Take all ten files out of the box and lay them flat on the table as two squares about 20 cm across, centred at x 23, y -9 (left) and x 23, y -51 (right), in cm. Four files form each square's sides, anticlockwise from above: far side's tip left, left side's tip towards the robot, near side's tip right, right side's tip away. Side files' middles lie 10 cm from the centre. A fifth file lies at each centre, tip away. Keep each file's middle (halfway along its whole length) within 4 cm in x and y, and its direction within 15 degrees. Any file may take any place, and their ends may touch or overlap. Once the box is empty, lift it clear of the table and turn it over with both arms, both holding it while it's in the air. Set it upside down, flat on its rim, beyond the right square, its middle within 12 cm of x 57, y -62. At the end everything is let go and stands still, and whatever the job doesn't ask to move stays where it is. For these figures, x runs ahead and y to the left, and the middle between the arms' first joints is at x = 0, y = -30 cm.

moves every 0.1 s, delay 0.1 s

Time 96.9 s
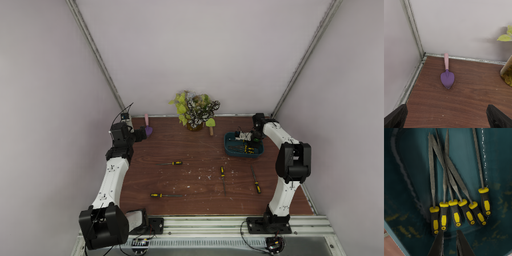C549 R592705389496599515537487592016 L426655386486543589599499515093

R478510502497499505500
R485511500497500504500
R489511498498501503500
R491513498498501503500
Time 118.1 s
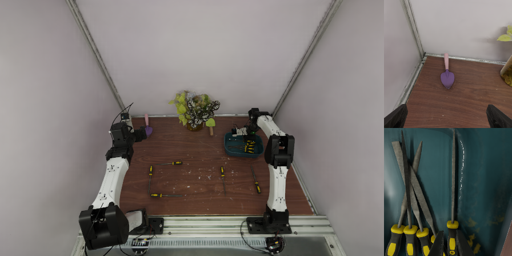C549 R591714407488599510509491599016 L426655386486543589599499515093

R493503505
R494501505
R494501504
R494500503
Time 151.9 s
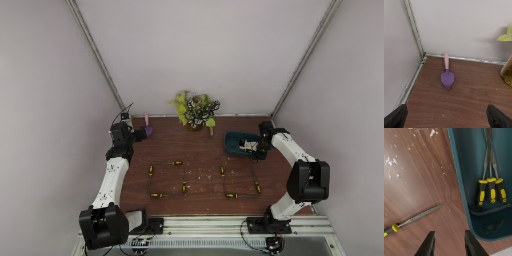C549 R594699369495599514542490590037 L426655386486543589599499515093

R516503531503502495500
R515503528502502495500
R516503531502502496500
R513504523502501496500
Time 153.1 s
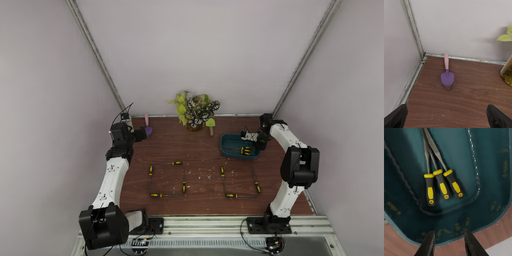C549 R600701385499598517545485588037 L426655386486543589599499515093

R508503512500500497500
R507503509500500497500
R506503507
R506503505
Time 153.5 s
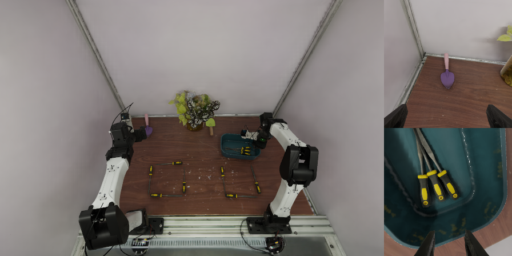C549 R601701387500598518545484588037 L426655386486543589599499515093

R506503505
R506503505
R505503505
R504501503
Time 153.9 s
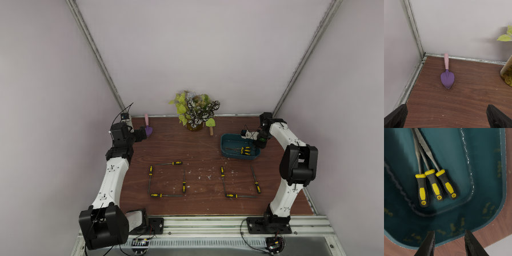C549 R602701388501598518545484588037 L426655386486543589599499515093

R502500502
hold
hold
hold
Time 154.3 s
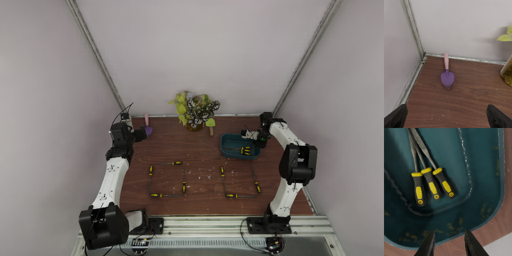C549 R602701388502598518545483588037 L426655386486543589599499515093

hold
R498504505497494502483
R497507509493487504483
R495510513491482506490
R492512509489478509500
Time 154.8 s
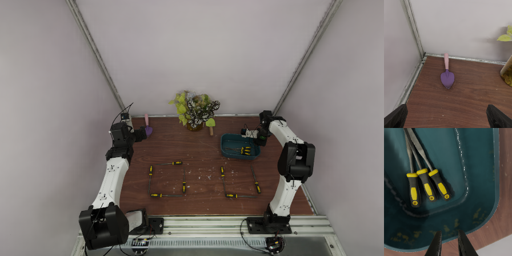C549 R603702391502599517541484590021 L426655386486543589599499515093

R488513504488477511500
R487513501488476512500
R487515497488476514500
R487516493488477514500
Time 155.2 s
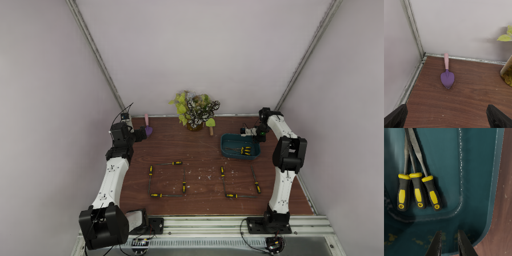C549 R602706398492599507520495598021 L426655386486543589599499515093

R488512490490482512500
R489511487492487510500
R489508486493491508500
R490508488494493507500
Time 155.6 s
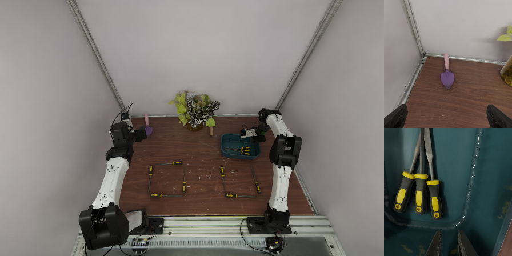C549 R602711399485599498505502600021 L426655386486543589599499515093

R492510490495494507500
R493511491495495507500
R493511491496496507500
R494509492496497506500
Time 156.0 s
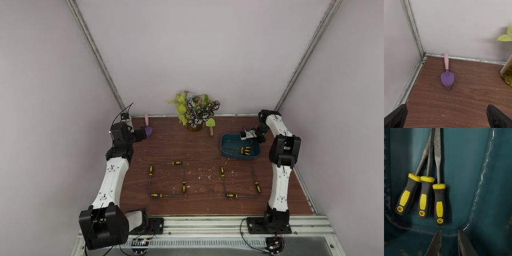C549 R600713398481598495498505600021 L426655386486543589599499515093

R495508492496498504500
R495507492496499504500
R496507492496500503500
R496507492496500503500
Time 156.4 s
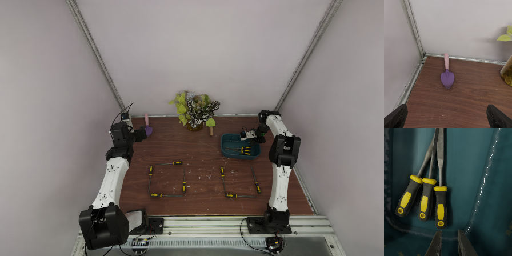C549 R600714398479598494495505600021 L426655386486543589599499515093

R496506492496500503500
R496506492496500503500
R497505493496500502500
R498503494497500501500
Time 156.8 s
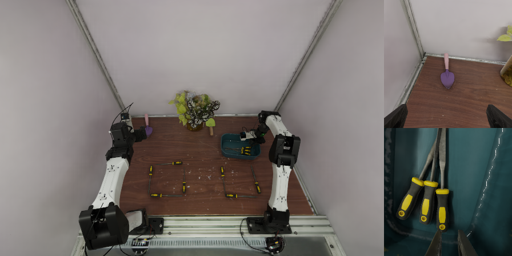C549 R599714397477597493495506600020 L426655386486543589599499515093

R500502496
R500500498
hold
hold
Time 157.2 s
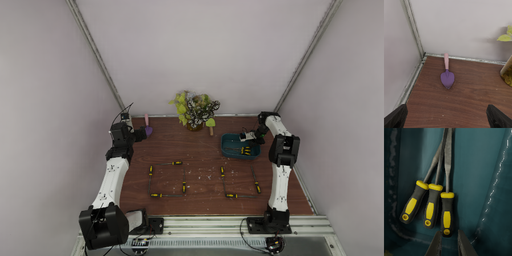C549 R599715396476597491495508600020 L426655386486543589599499515093

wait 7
R501504500499500500500
R501508499498500500500
R500511499
R500512499497500500500
R501513499
R501515499497500500500
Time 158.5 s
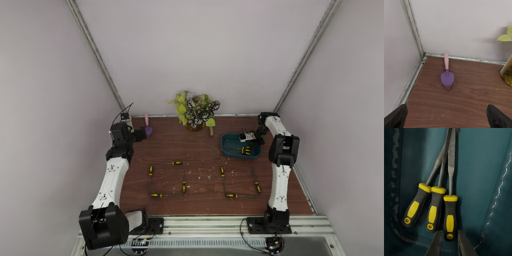C549 R599717395476596488495511599020 L426655386486543589599499515093

R501515499
R501513500498500500500
R501512500
R501511500
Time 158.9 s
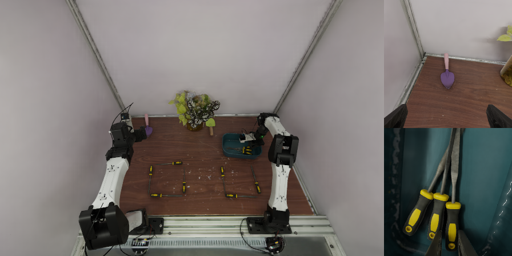C549 R599718394476596487495512599020 L426655386486543589599499515093

R501511500
R501511500
R501511500
R501511500
R501511500
R501510500
R501510500
R501502502501500500500
R502493504503500499500
R502493504503500499500
R501494504
R501494504
R501494504
R501494504
R501494504
R501494504
R502494504
R502494504
R501494503
R501494502
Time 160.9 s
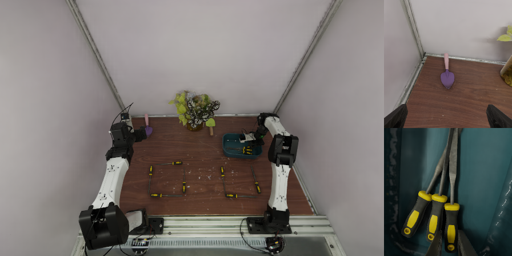C549 R599719395476596487495512599020 L426655386486543589599499515093

R500494502
R500494501
R500494501
R500494501
R499494500
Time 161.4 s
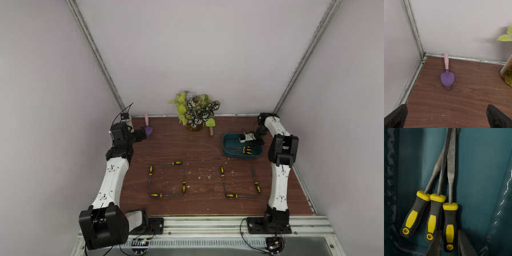C549 R599718396477597488495511599020 L426655386486543589599499515093

R499496500
R499498499
hold
R499500498
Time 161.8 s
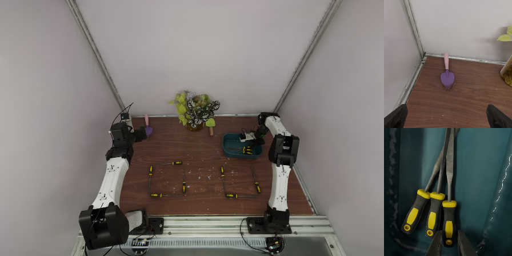C549 R599717396477597490495510599020 L426655386486543589599499515093

R499500499
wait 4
R499504498498500501500
R499507498
R499510498497500501500
R499511498
R499513497497500501500
R499516497496500501500
R499518497496500501500
R499517497496500501500
R499517497496500501500
R498517497496500501500
R498517497496500501500
R499517497496500501500
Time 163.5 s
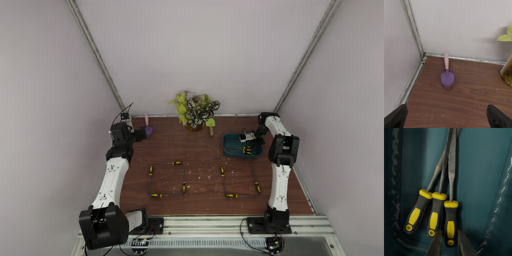C549 R599717395477597489495510599020 L426655386486543589599499515093

R499516497496500501500
R499512498
R499507499
R500503500
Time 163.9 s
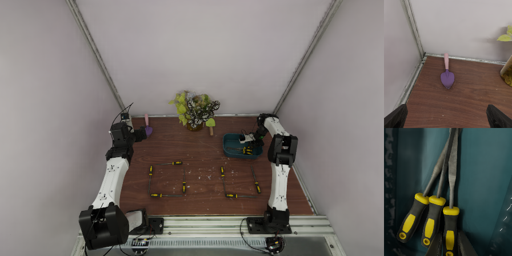C549 R599720395476596486495513599020 L426655386486543589599499515093

R500503500
R500503499
R500503500500500500480
R500503500500500500480
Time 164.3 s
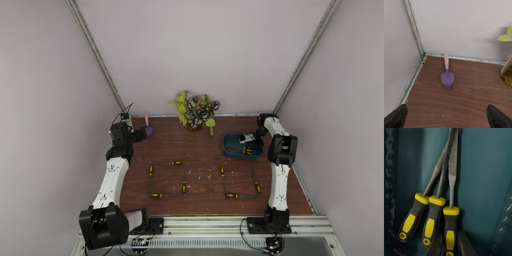C549 R599720395476596486495513599017 L426655386486543589599499515093

R500503499499500500487
R500503499499500500487
R500503499499500500487
R500502499
R500502499
R500502499
R500502499
R500502499
R500502499
R500503499
R500502499
R501490499500500492490
R503477499500500484490
R507466499502501476490
